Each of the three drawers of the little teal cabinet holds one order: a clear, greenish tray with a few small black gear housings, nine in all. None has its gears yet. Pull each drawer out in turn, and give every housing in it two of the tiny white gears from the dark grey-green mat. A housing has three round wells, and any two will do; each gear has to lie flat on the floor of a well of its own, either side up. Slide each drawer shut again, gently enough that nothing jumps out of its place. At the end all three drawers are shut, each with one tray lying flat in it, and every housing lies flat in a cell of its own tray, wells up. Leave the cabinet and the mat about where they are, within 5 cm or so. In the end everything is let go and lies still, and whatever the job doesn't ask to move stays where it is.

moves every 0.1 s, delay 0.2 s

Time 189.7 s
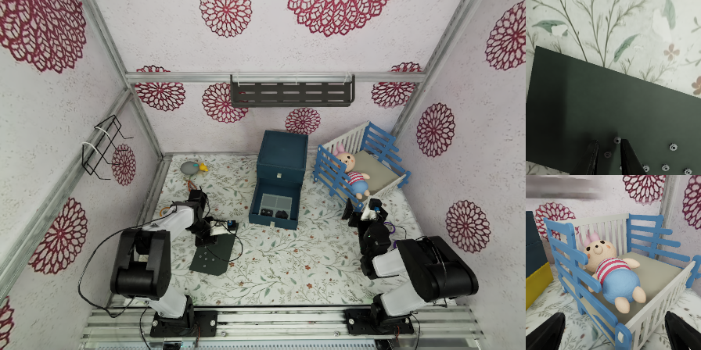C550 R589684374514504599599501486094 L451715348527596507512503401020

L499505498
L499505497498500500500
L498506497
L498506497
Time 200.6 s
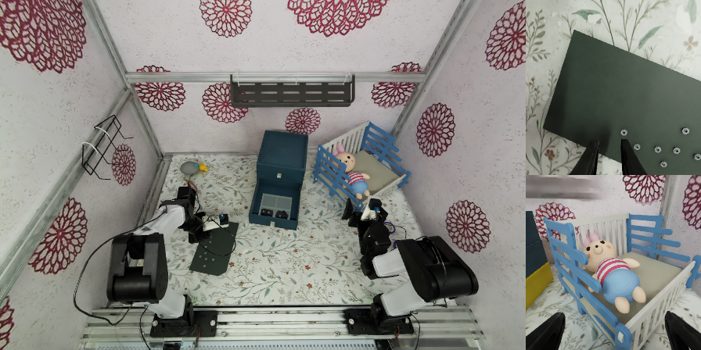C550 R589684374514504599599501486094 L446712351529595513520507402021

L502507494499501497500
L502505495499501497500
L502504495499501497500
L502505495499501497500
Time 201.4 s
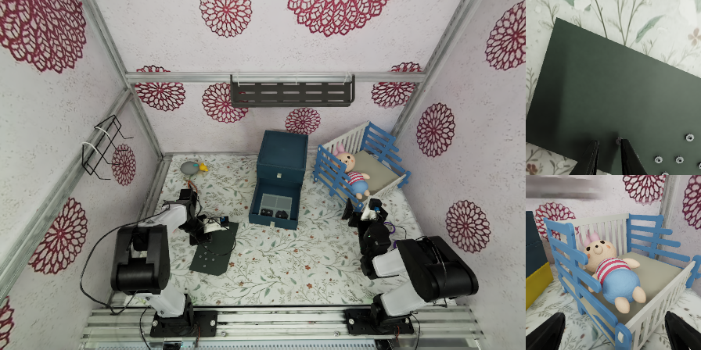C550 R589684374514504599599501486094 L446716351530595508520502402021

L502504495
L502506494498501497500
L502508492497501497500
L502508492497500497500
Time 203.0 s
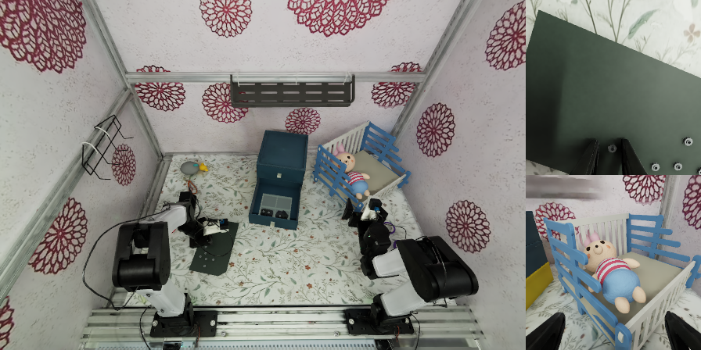C550 R589684374514504599599501486094 L446718349532594505520499402021

L500499500500499500479
L499500499499499501493
L499500499499499501494
L499495501501500501494
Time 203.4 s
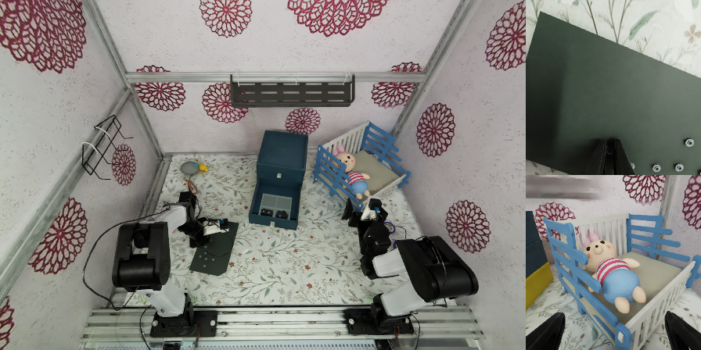C550 R589684374514504599599501486094 L446718349533594506519499402006

L499490503503500501494
L499481507507500501494
L499472510511500501494
L501468514512500501494
L504469517511500500494
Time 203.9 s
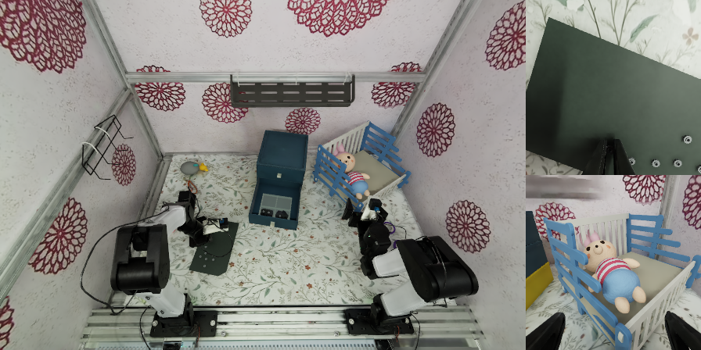C550 R589684374514504599599501486094 L446716350533594509519503402006

L511467525509500500494
L518463534508500499494
L529454542508501499494
L534453543506501498494
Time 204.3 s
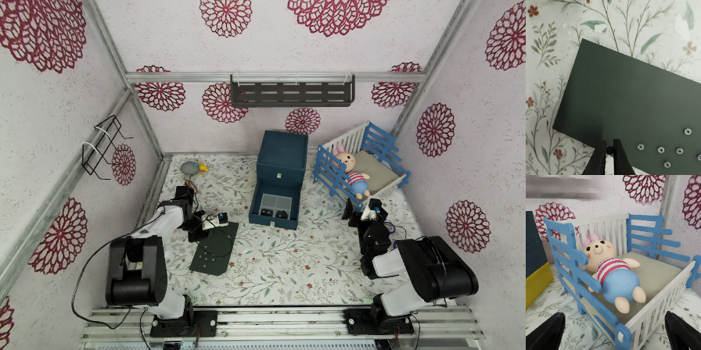C550 R589684374514504599599501486094 L447707354532593519519513403006

L540454540504500498494
L542456535503499497494
L546455530502499497494
L547455527502499497494
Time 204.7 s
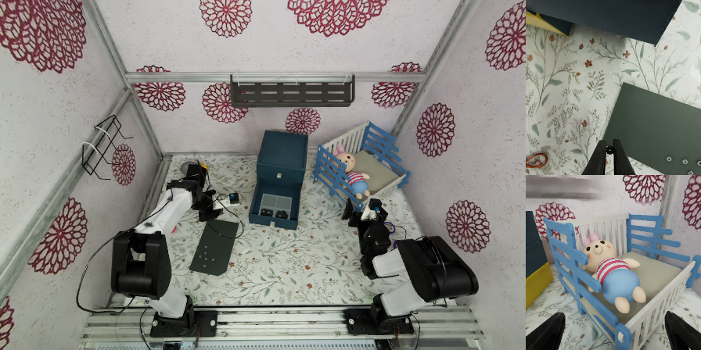C550 R589684374514504599599501486094 L459691368536590526515522404006

L551458521501499497494
L554461516500499497494
L559469507498499497494
L562476502497498498494
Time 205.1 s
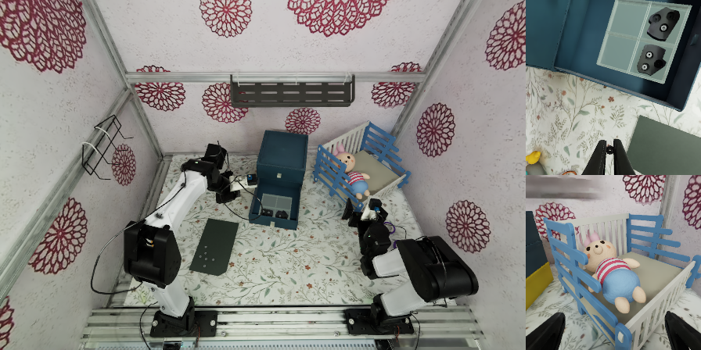C550 R589684374514504599599501486094 L477676377542586528512526404006

L563494493493498499494
L563508488491498501494
L555524485488497503494
L549532484488497505494
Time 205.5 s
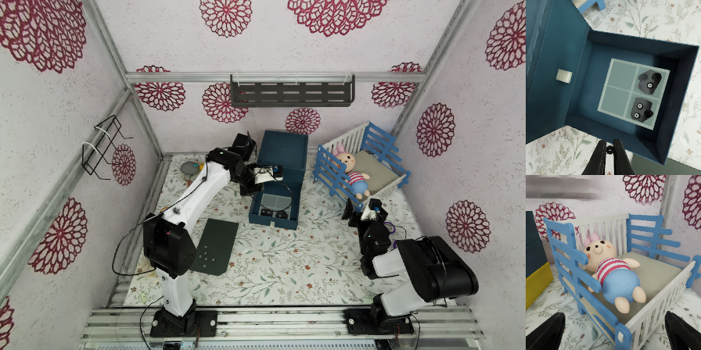C550 R589684374514504599599501486094 L499669375546586524508522403006

L536536490489496506494
L527536495492496506494
L514535503494496506494
L507535507495496507494
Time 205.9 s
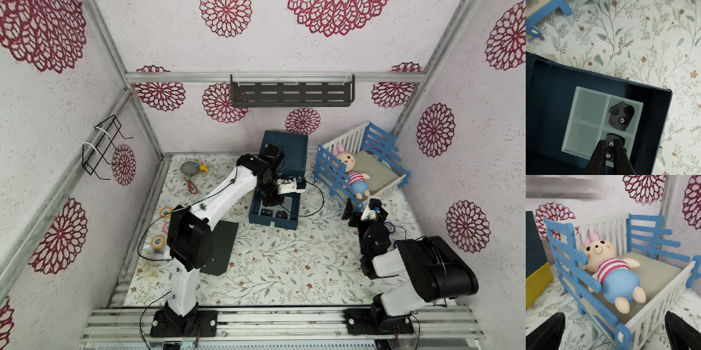C550 R589684374514504599599501486094 L515680368542590509505508400006

L503530510496497506494
L503525509498497505494
L503514508500498503494
L503505508
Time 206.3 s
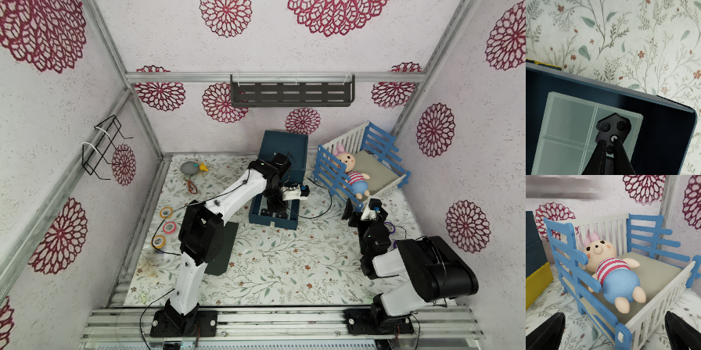C550 R589684374514504599599501486094 L516691367536593502507499400006

L504503508
L504504508
L504504507
L504505507
L504506507
L505506507502499502494
L505507507
L505507507
L505507507501500502494
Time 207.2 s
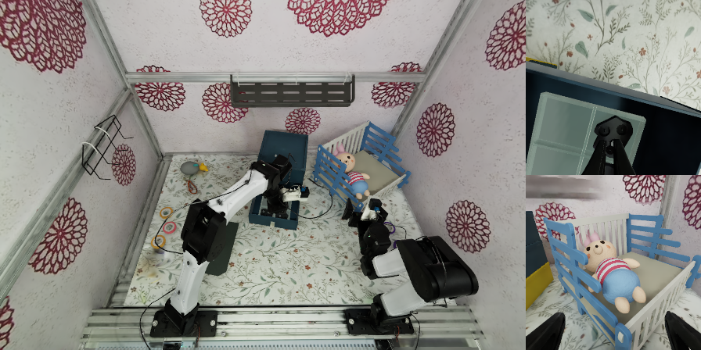C550 R589684374514504599599501486094 L516693367535594500508498400006

L504508507
L504508506
L504507506
L504506506
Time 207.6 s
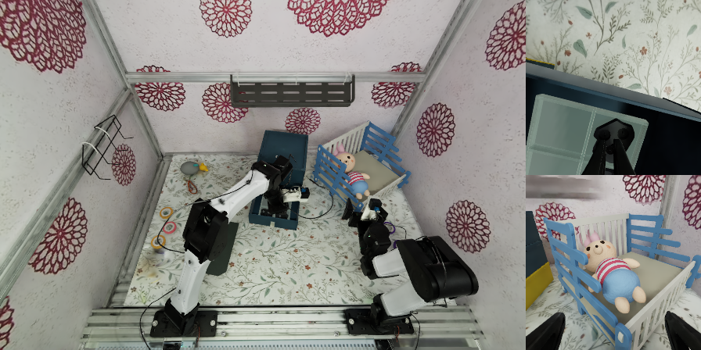C550 R589684374514504599599501486094 L517694367534594500508497400006

L504506506
L504506506
L504506506
L504505506
L504501505
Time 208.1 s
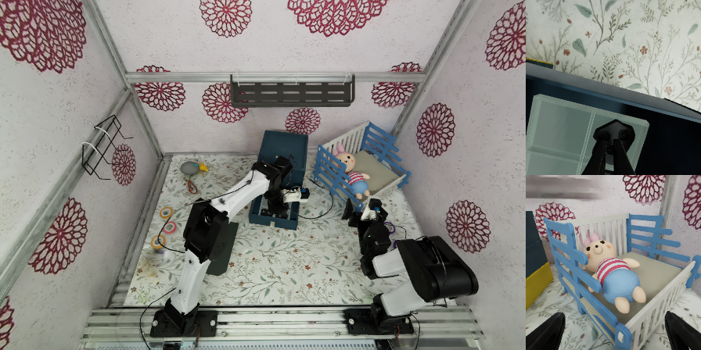C550 R589684374514504599599501486094 L517695367533594499508496400006

L503497505
L502497503
L501498502
hold
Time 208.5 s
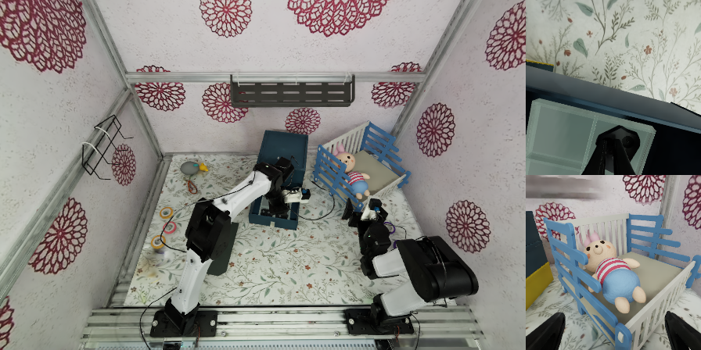C550 R589684374514504599599501486094 L517697368533594500508498400006

hold
hold
hold
hold
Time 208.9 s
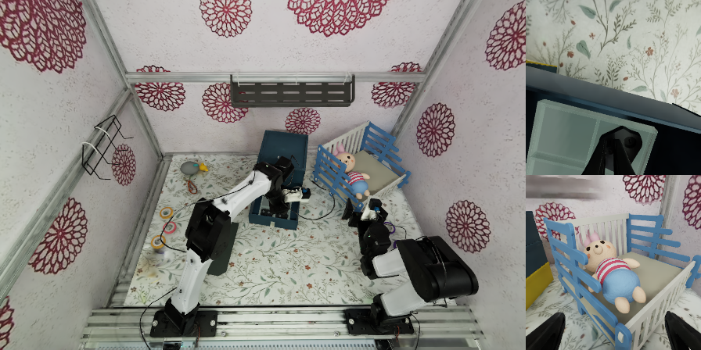C550 R589684374514504599599501486094 L518696369533594501508499400006

L499500499499499500514
L500500499499500500508
L500500499499500500506
hold
L499495499500500500500
L498489499501500499500
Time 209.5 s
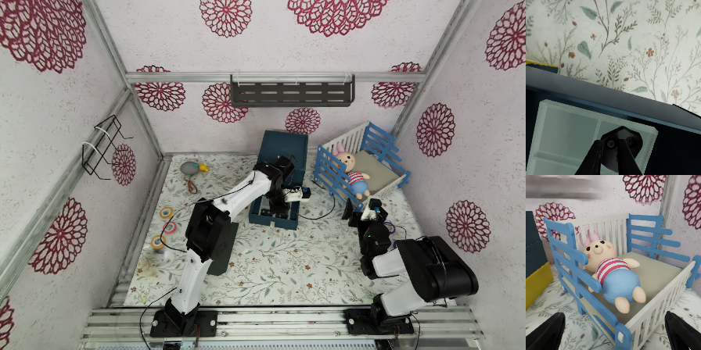C550 R589684374514504599599501486094 L518696369533594502508499400014

L498474499504500496500
L498461498507500494500
L495450495508494491500
L493442492509488488500
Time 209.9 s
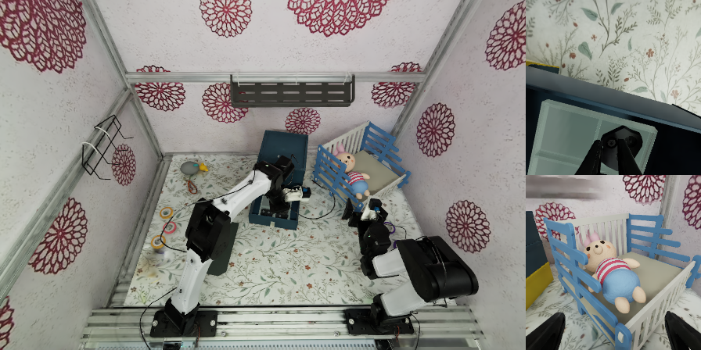C550 R589684374514504599599501486094 L518695369534594502508499400014

L490447487507479486500
L490455486506473484500
L490466485506469484519
L492471486507467483519
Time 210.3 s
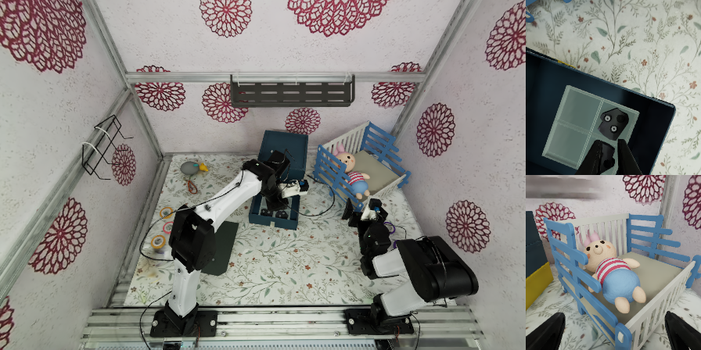C550 R589684374514504599599501486094 L515681365541590512520504402014

L493475486510465483511
L492478488512465483500
L491483488513463483500
L489486489515462483500
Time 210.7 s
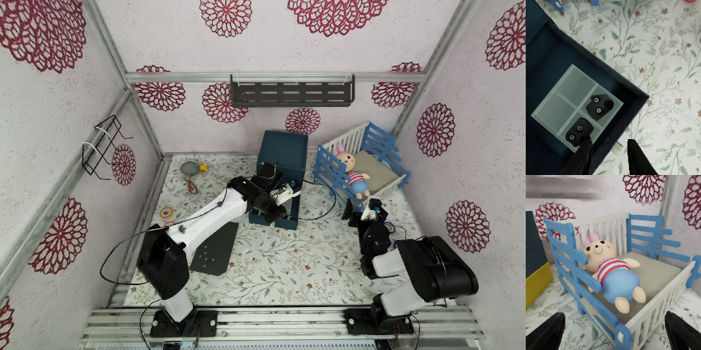C550 R589684374514504599599501486094 L511677356545585528548503412033

L488495490516460483500
L486502492518458483500
L486512498519458483500
L485518504520457483500
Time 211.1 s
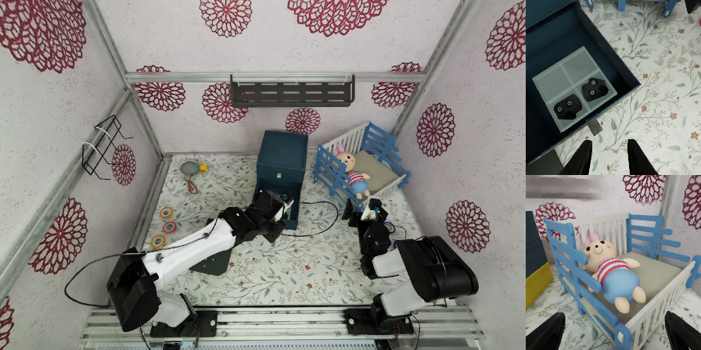C550 R589684374514504599599501486094 L509679346540577549573505432034

L486518511520461484500
L488515516519464484500
L492510521517472487500
L493505522514478489500
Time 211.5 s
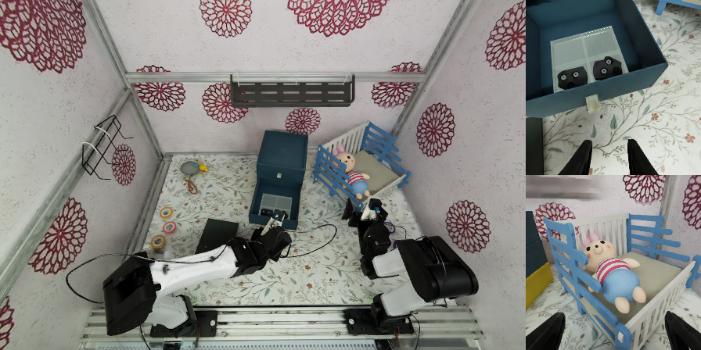C550 R589684374514504599599501486094 L505690342526567569591506460034

L496496526511485491500
L498491529509490493500
L499490526507494495500
L499489523506495496500
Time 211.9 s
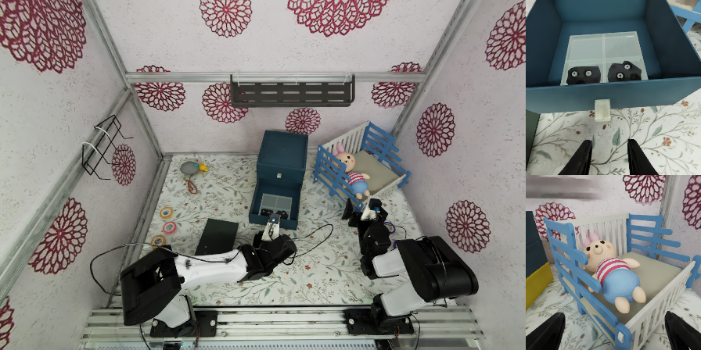C550 R589684374514504599599501486094 L505695346517560578597503477034

L502487515506498497500
L502487510505499498500
L501489507505499498500
L500490506504499499500
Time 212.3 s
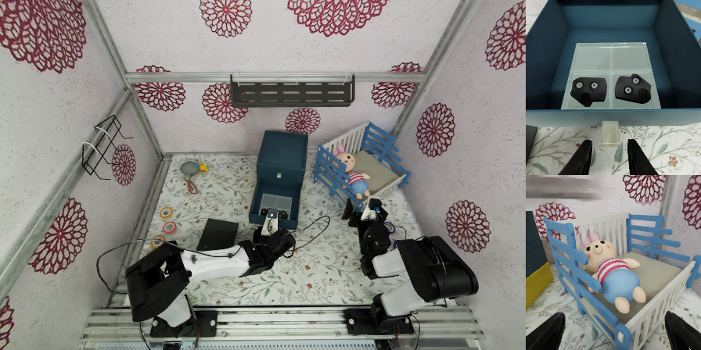C550 R589684374514504599599501486094 L505695351515558580598501481034

L499491506504499499500
L499491506504499499500
L499492506504499499500
L498493504503498499500
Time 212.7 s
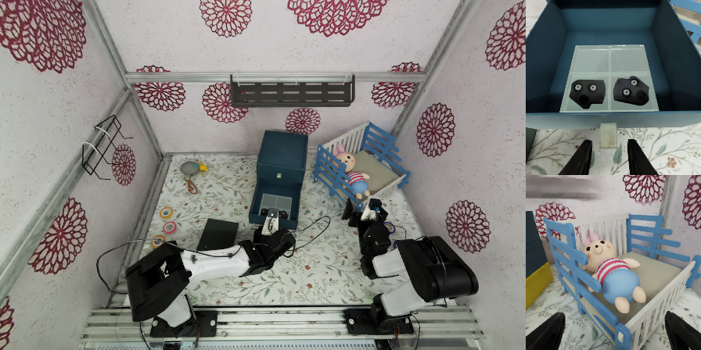C550 R589684374514504599599501486094 L505695352516557581598501480034

L498495502
L498496501
L499497501
L500497500
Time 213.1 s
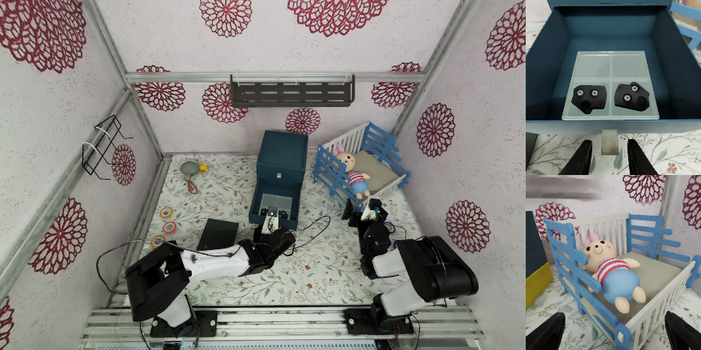C550 R589684374514504599599501486094 L505694353515555582598501481034

L500498500
hold
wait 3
L501499504501500499500
L502499507
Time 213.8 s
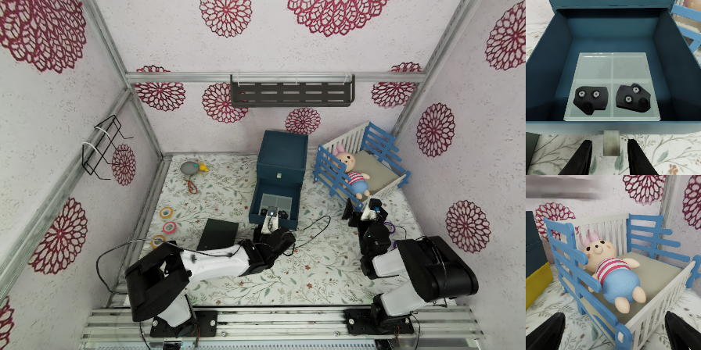C550 R589684374514504599599501486094 L505693353515555582598501482034

L503500514503500499500
L505501519504501500500
L507504526505502501500
L509506531505502501500
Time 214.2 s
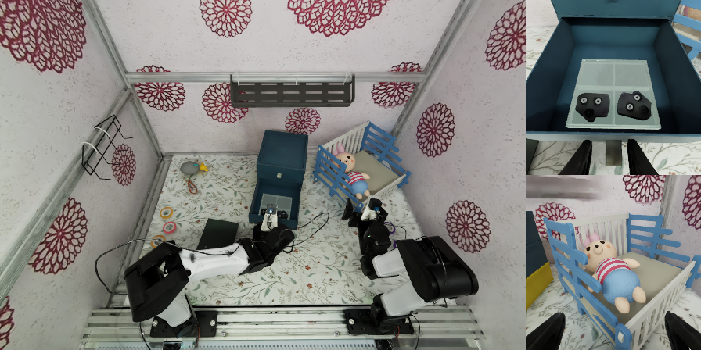C550 R589684374514504599599501486094 L505691356515552584599499483034

L511505538507502500500
L514504542508503499500
L515503545509504499500
L516502546509504499500
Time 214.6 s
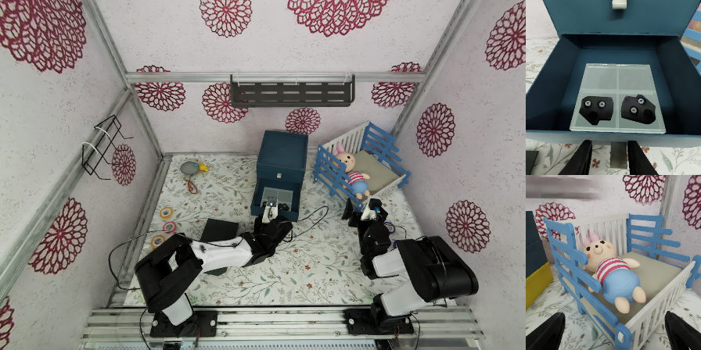C550 R589684374514504599599501486094 L505692366513547587599500485034

L516501544510504498500
L516501543510504498500
L515501539509504499500
L515501536507505499500
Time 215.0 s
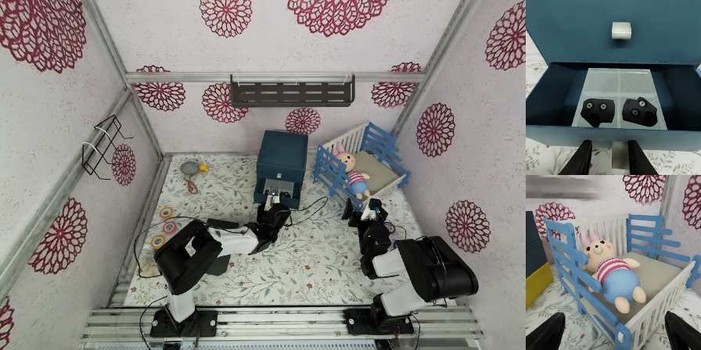C550 R589684374514504599599501486094 L508692380513539591599501485034

L514501530505505499500
L513501527503505499500
L512503521501504500500
L511506518500504500500
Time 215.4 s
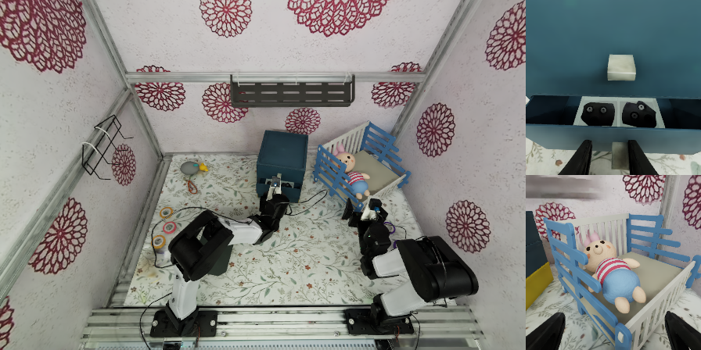C550 R589684374514504599599500486094 L510691391514533593599501485034

L509510513499504501500
L507514509498504502500
L506515505498504502500
L506516502498504502500
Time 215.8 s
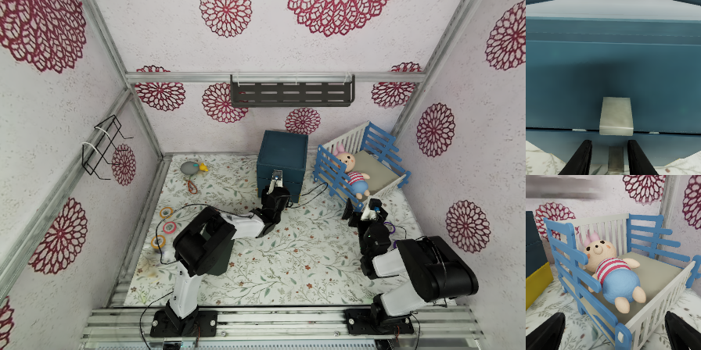C550 R589684374514504599599500486094 L511689397515530594599499485034

L505516502498504502500
L505516502498503502500
L505515502498503502500
L505515502498503502500
L504514501498503502500
L502510501
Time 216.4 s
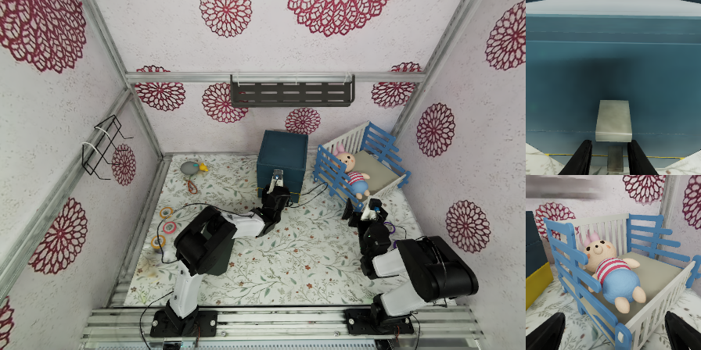C550 R589684374514504599599500486094 L512689398516530594599500484034

L501504501
hold
hold
hold
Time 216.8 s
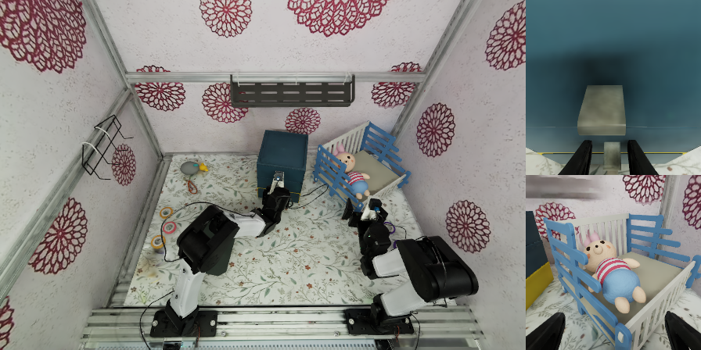C550 R589684374514504599599500486094 L513692398517532593598501482034

hold
hold
hold
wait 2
L499500495
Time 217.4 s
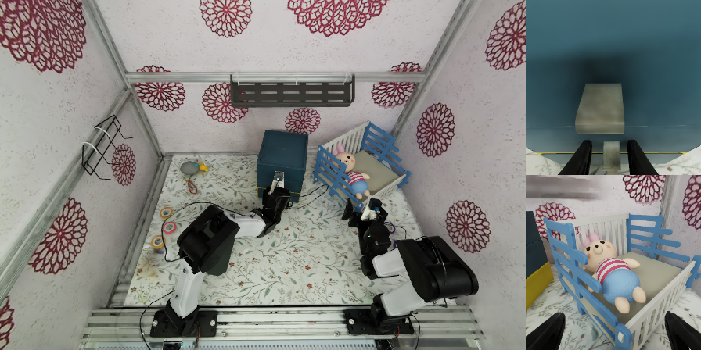C550 R589684374514504599599500486094 L513692398517532593598501482034

L498498491
L497498483
L496498476
L496500475
L497496478
L501503482503499497500
L500514485503499496500
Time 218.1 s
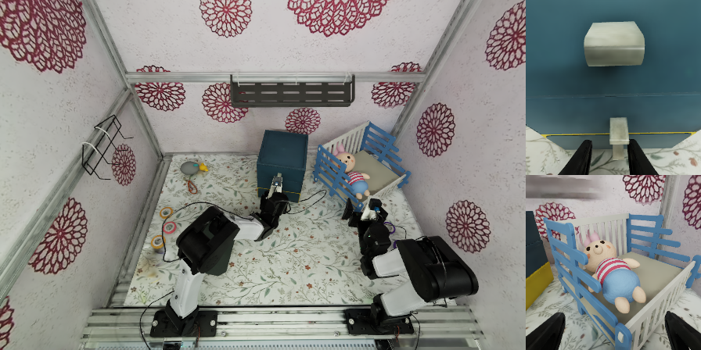C550 R589684374514504599599500486094 L511697394517535592598503481034

L500524488502498497500
L500537490
L500536492
L501526494
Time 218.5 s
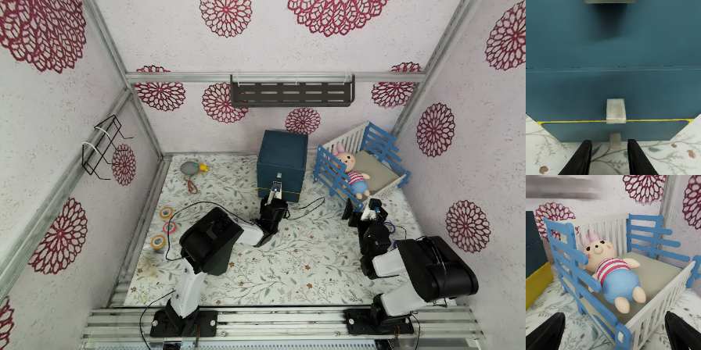C550 R589684374514504599599500486094 L511702392518533593598502481034

L503509502502499497500
L504499509502499497500
L505494513502499497500
L506493514
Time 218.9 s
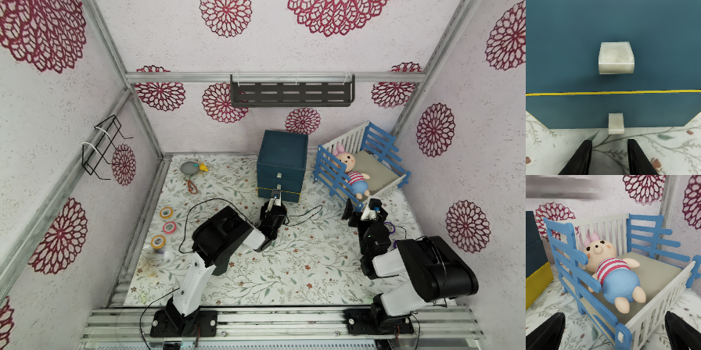C550 R589684374514504599599500486094 L511712392517534592598503481034

L504496509
L504500504
L503502499
L503502496
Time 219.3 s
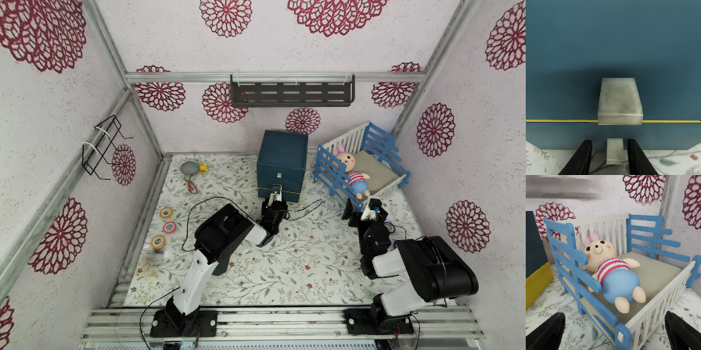C550 R589684374514504599599500486094 L512710397517531594598500482034

L502502496
L502502496
L502502495
L502502496
L501502496
L501502496
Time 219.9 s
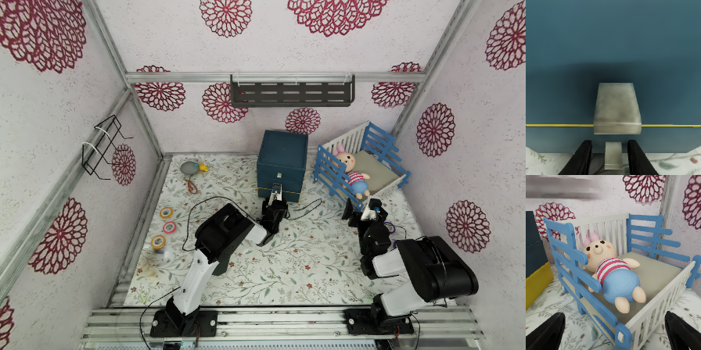C550 R589684374514504599599500486094 L513710398518531593598499482034

L500500497
hold
L500498499
L500498499
